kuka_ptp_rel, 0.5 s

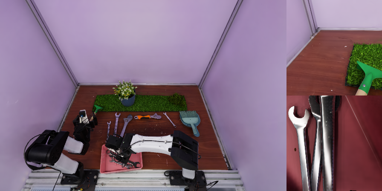R joints 74 104 74 -48 0 6, 101 56 69, 6 18 -98, 93 -37 -1, 28. L joints -6 90 8 74 -22 4, 344 335 115, 95 28 -14, 27 -96 -12, 93. Camera -132 -65 886, 65 1 -76, 1 -100 -1

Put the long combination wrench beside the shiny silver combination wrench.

R: PTP_REL {A1 0.03, A2 0.35, A3 0.59, A4 -0.61, A5 0.04, A6 -0.03}
R: GRIP(28.5)
